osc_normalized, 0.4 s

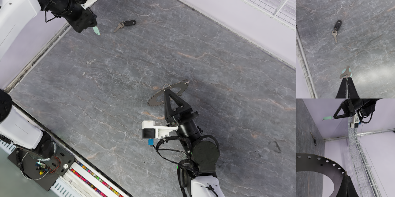R 346 65 186, 48 87 11, 6 -16 99, 2. L 400 384 185, 38 -12 -92, -26 -97 1, 2. Camera 169 7 769, 22 16 -96, 58 -81 0

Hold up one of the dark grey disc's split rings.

[-0.001, 0.000, -0.005, 0.000, 0.000, 0.000, 1.00, 0.000, 0.000, 0.000, 0.000, 0.000, 0.000, 1.00]
